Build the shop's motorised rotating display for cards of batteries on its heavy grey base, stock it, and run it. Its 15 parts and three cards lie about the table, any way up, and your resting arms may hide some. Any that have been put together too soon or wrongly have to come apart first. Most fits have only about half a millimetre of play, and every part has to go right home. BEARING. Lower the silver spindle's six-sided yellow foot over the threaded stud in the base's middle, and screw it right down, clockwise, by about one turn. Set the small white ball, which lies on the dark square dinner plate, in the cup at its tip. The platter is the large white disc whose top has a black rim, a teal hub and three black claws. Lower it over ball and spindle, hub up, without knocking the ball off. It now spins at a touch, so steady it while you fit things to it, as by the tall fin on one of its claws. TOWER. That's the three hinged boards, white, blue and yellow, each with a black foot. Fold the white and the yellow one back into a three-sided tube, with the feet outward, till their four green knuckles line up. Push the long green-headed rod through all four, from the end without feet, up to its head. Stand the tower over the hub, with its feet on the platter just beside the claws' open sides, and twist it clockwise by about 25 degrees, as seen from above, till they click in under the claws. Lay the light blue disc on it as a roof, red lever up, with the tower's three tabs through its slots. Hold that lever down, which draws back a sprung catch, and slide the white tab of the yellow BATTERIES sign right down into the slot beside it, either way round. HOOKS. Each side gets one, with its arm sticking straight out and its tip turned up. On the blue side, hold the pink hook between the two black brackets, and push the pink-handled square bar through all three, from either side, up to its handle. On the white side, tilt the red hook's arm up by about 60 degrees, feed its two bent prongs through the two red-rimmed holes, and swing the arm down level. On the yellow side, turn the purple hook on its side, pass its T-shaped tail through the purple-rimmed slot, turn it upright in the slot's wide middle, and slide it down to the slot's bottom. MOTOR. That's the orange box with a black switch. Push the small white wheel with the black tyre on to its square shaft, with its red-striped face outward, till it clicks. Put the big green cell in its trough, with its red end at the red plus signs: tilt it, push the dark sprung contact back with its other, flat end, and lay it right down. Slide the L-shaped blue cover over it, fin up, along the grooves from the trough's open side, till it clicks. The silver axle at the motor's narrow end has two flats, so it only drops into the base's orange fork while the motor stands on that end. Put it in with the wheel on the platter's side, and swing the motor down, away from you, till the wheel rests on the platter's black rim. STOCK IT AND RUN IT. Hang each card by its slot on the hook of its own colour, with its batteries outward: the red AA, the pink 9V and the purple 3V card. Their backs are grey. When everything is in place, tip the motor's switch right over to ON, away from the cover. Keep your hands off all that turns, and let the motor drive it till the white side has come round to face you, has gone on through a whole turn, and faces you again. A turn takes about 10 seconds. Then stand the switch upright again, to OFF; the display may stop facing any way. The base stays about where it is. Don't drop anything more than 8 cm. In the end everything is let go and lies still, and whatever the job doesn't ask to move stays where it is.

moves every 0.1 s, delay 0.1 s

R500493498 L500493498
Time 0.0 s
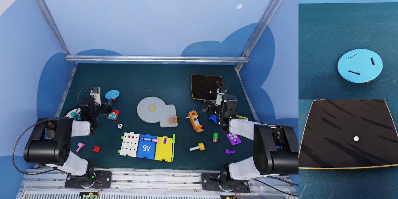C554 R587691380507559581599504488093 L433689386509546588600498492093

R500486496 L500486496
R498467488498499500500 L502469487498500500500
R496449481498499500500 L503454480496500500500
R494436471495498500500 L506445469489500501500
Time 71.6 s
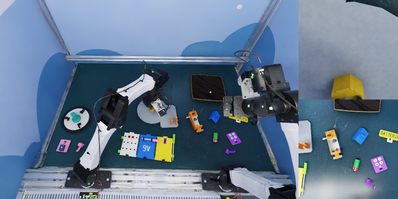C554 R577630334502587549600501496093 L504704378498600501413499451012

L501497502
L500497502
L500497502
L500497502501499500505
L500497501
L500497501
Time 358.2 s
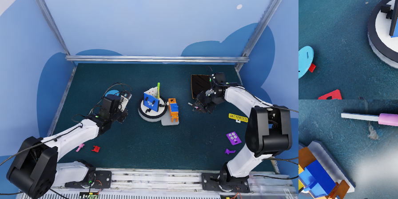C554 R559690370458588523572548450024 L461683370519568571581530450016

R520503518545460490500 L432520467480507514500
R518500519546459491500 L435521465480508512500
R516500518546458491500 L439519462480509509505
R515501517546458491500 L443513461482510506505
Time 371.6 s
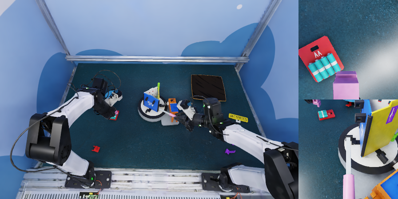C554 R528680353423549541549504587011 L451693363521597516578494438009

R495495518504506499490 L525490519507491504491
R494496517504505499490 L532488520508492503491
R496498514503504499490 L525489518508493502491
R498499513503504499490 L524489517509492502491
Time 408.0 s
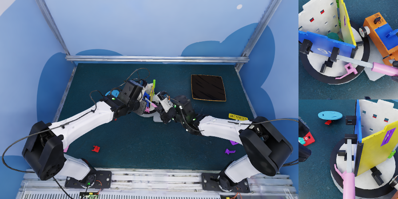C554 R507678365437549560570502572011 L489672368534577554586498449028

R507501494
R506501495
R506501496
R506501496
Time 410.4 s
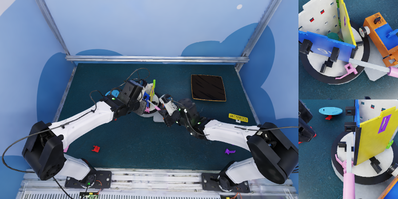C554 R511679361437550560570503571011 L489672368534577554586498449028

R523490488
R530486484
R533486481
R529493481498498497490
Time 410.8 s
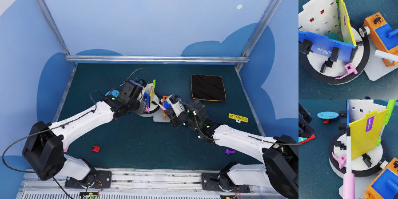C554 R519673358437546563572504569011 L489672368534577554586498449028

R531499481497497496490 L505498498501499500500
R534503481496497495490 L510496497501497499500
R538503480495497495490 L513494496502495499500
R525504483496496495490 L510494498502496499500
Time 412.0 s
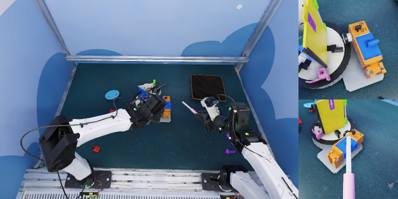C554 R554667350442549564575504566011 L506676361524572565593502464052

R513499500500491500490 L516513502509483496500
R510502504500490500490 L514514504510483496500
R517504511500493501490 L518523503510483496500
R513501510501494500490 L514521499508487498500
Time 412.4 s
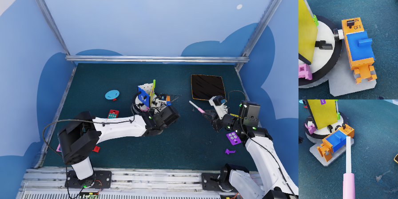C554 R563669352441550563574504567011 L513684360516568572597502476052

R505500506502493500490 L510518500508488498500
R500495505503493501490 L507512503508489497500
R500496505502494501490 L507512503507490497500
R500498505501496501490 L505514501506492499500
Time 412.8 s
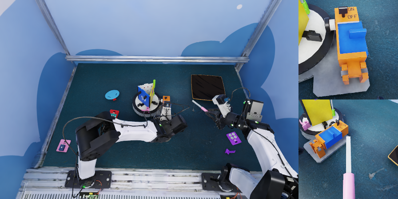C554 R566671354439550562573504568011 L518692358511564576599501485052

R500497504501496501490 L504512500505493499500
R500496504501497501490 L503509501505494500500
R499495504501497501490 L501504501504495500500
R498495504501497501490 L500503501504496500500
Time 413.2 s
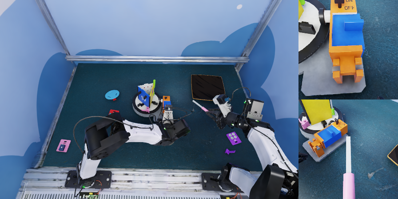C554 R567671355439550561572504569011 L520697358508562578599500489052

R498495503501497501490 L499504500504496501500
R498495503501497501490 L500506500503496502500
R498495503501497501490 L500509499503496502500
R498495503501497501490 L499507499503496502500
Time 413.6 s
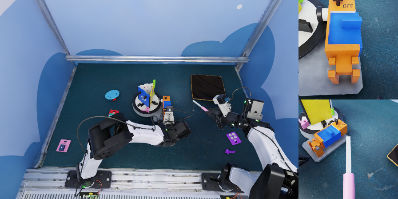C554 R567671355439550561572503569011 L521698358508561579600499491052

R498496502 L496504499503497502500
R498498500 L496501500502497502500
R499500498 L496500501502498502500
R499501498 L496500500502498503500
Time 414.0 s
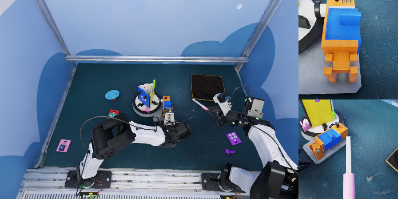C554 R567670356437549561571502571011 L522700358507561579600498492052

R499501498 L495501500502498503500
R500501499 L496501500502498503500
L496502499501499503500
L497501499
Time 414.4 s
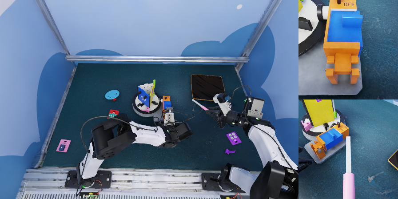C554 R567670356437549560570503571011 L521699358506559580600499494052

L498501499
hold
hold
hold
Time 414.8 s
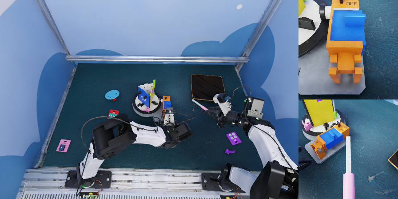C554 R567670356437549560570504571011 L521699358504559581600501494052

hold
L499501504
L498503507500499500500
L498507513
L499510517
L499507516
L501506517
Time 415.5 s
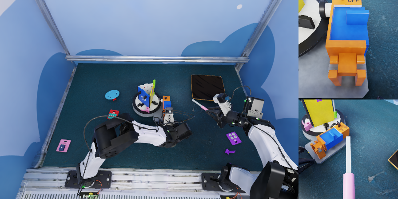C554 R567670356437549560570504571011 L520702360502559581600502496052

L504505515
L505505513
L503505512
L504505511
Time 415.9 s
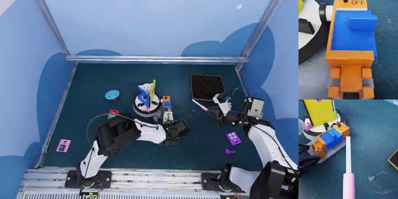C554 R567670356437549560570504571011 L519704363501558581600502497052

L504504510499502498500
L504505511499502498500
L504506510498502498500
L504505509498502498500
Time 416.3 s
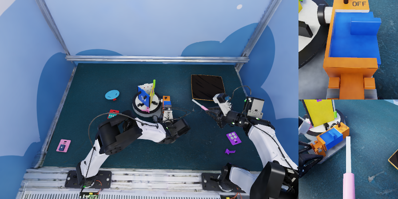C554 R567670356437549560570504571011 L520705366501558582600503497052

L504504508498502498500
L504503506499502498500
L504502505499502498500
L504502504499502498500
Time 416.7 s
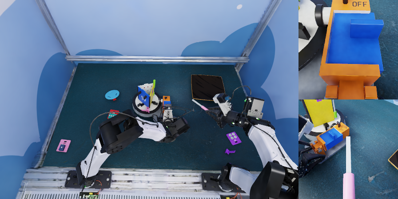C554 R567670356437549560570504571011 L520706367501558581600502497052

L503501504499502498500
L503501504499502498500
L503502504498502498500
L502502503
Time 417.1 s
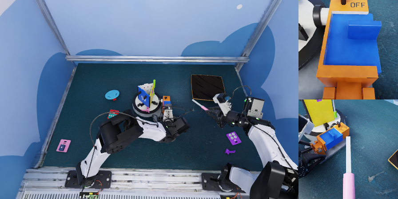C554 R567670356437549560570504571011 L520706368502558581600502496052

L502502501
L502501500
hold
hold
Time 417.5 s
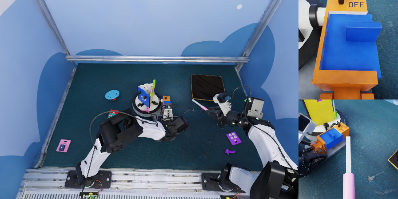C554 R567670356437549560570504571011 L521706368504559580600500495052

hold
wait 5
L499500500501500500495
L499500500500500500495
L499500500500500500490
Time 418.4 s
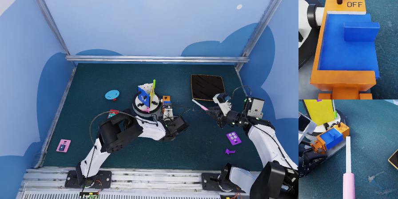C554 R567670356437549560570504571011 L521706368504559580600500495049

L499500500500500501490
L499501499500500501490
L499500500500500501490
L499500500500500500490
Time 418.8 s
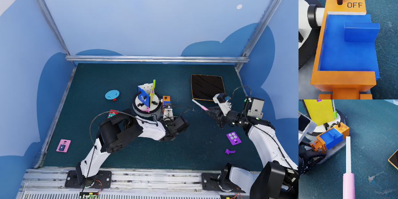C554 R567670356437549560570504571011 L521706368504559580600500495037

L499500500500500500495
L499501499500500500495
L499501499500500500495
L499500500500500500505
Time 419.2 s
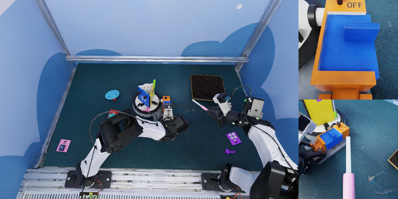C554 R567670356437549560570504571011 L521706368504559580600500495037

hold
hold
hold
hold
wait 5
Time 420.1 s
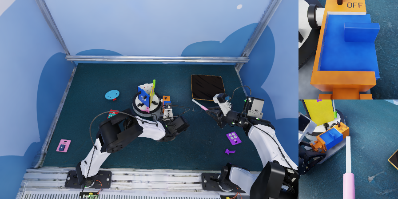C554 R567670356437549560570504571011 L521706368504559581600500495037

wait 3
L501500498
L503500496
L506500494
L507500493500499501500
L509500493
L511500491500497500500
L514500489500497500500
L515500487501497500500
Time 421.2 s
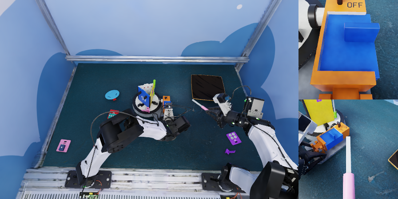C554 R567670356437549560570503571011 L521706368502560580600500497037

L516500485
L517500484500498500500
L519500483
L520500481500499500500
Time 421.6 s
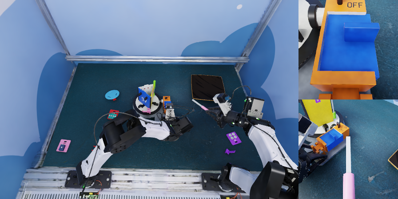C554 R567670356437549560570503571011 L523706368499559581600500502037

L520500480
L520500480500500500500
L519500481
L520500481
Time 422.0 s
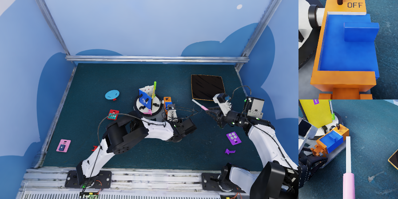C554 R567670356437549560570503571011 L525706366496559581600500505037

L520500481500501500500
L520500481
L519500482
L517500483500503500500
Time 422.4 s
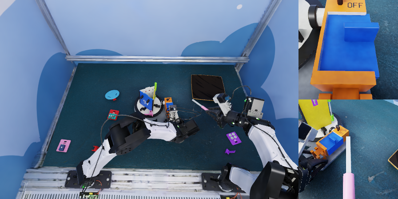C554 R567670356437549560570503571011 L526706365494559581600500507037

L516500484500503499500
L516499484500503499500
L517499484500504499500
L517499485500504499500
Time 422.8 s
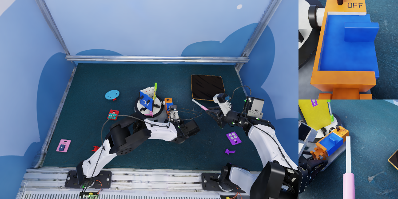C554 R567670356437549560570503571011 L526706365494559581600500508037

L515499486500504499500
L512500490499503499500
L508500495
L504500501
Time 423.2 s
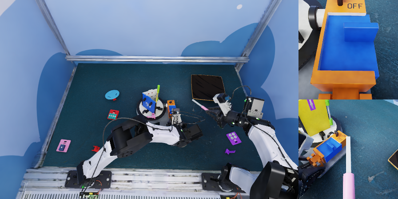C554 R567670356437549560570503571011 L529706360495558581600501505037

L501500504
L501500504
L501500504
L501500504
L501499504
L501499504
L501499504
L501499503
L501499503
L500499503500500499490
L500499502
L501499501500500499506
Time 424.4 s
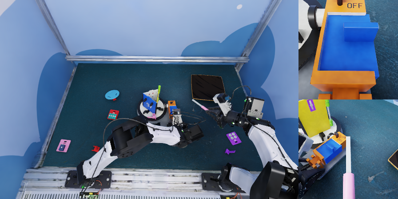C554 R567670356437549560570503571011 L530706360496559581600501505037

L501500499
L501500498500500500515
L500500498500500500515
L498500499501499501514
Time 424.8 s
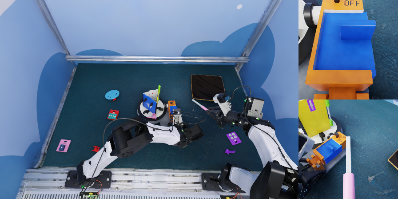C554 R567670356437549560570503571011 L531707360498561579600499503046

L492500499502498503505
L491499498502498504500
L489499497503497504500
L490496494503497504500
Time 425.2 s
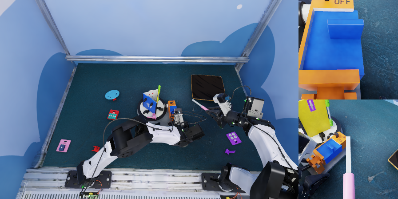C554 R567670356437549560570503571011 L533707360500562579600498502055

L490494491503497504500
L490488484503498504500
L489483478503499504500
L485475475503503503500
L480467475504507502500
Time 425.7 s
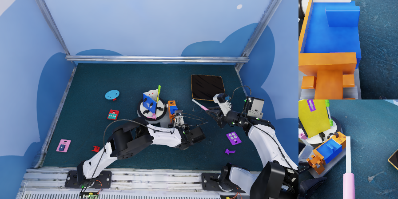C554 R567670356437549560570503571011 L533707356500562578600500500056

L472459479505515502490
L467457485506520502490
L463460489507529503485
L465462492508535502491
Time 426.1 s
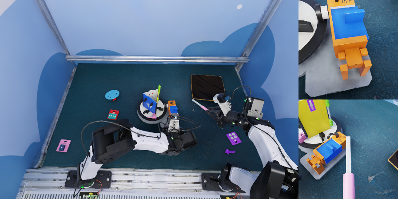C554 R567670356437549560570503571011 L525697348515561578598500482044

L465467500509541502486
L468471505509544501490
L471478508509547501487
L473484506509550502492
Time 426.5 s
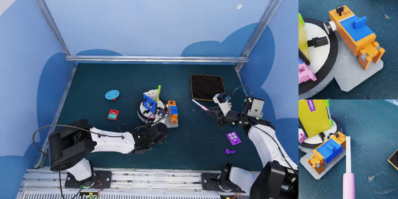C554 R567670356437549560570503571011 L512689349543559569584501446026

L473495508508553502494
L473504509508555503500
L476513508506553502500
L481520504505551502500
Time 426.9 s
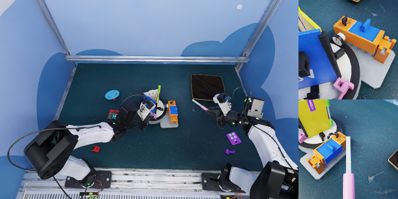C554 R567670356437549560570503571011 L499686360567555549555506417019

L491517497503542501500
L496512490501532500500
L500508482499521500500
L500509482496513500500
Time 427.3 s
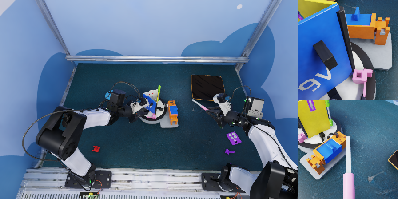C554 R567670356437549560570503571011 L496689365581553525522513403019

L498510484495506501500
L496510489494502502500
L495510492494500502500
L495510492493499502500
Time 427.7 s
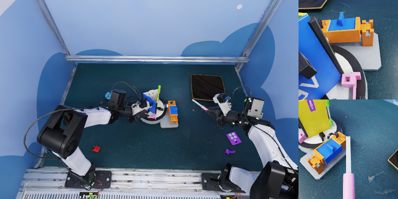C554 R567670356437549560570503571011 L497689362583552518513514402019

L495508494494499502500
L496507495495499501500
L497505497497499501500
L499503498
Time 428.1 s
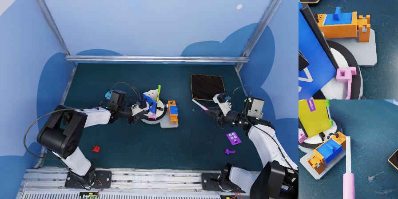C554 R567670356437549560570503571011 L496690361583554516513511401019

L499502498
L499502499
L499502499
L500502499
hold
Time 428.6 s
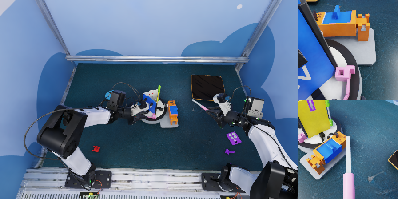C554 R567670356437549560570503571011 L496691361582554516513510401019

hold
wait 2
L502501500
L504503500
L507507502
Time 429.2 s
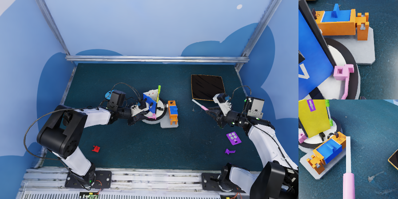C554 R567670356437549560570503571011 L496691360582555516513509401019

L509511504
L510512505
L510511506
L507506506
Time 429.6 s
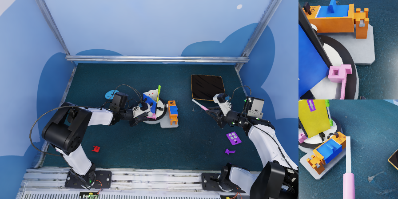C554 R567670356437549560570503571011 L498696360582555515513507401019

L506504505
L504504505
L504506504
L504508503
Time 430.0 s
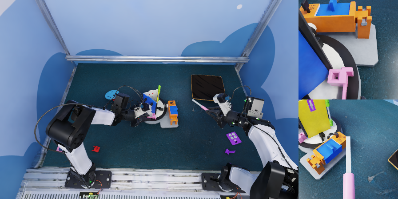C554 R567670356437549560570503571011 L499698361582555515513508401019

L504505503
L504503503
L503501503
L503500502
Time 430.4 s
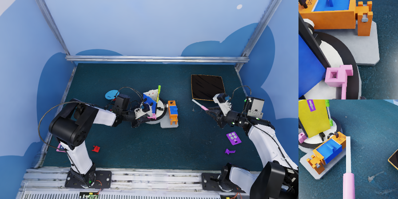C554 R567670356437549560570503571011 L499700361582555515513508401019

L502500500501500500495
L502500499501500500495
L502500498501500500493
L503500498
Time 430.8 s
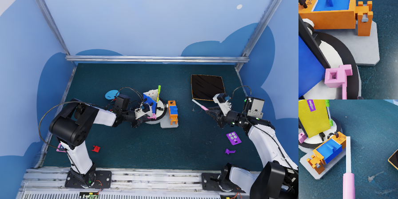C554 R567670356437549560570503571011 L500700361582555515513508401013

L503499498
L502499499
L502499499
L502499500
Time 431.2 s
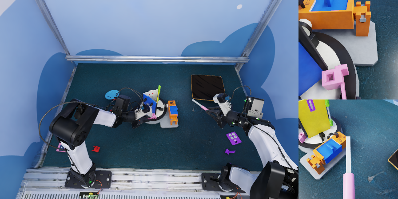C554 R567670356437549560570503571011 L500700360583554515513508401010

hold
hold
L500498501
L500498501
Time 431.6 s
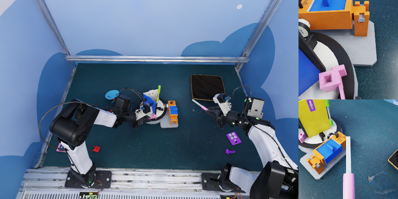C554 R567670356437549560570503571011 L500700360582555515513508401010

L500498501
L500498501
L500498501
L500498501
L500498501
L500498501
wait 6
L500499500500500499495
L500499500500500499495
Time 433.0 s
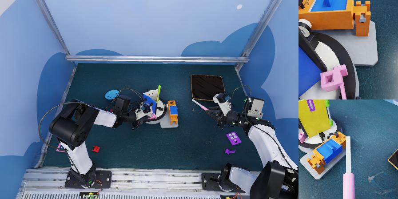C554 R567670356437549560570503571011 L500700360582555516514509401008

L500499500500500499495
L500500499500500500495
hold
hold
L500500500500500500504
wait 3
L500499500
L500497500
L501494497
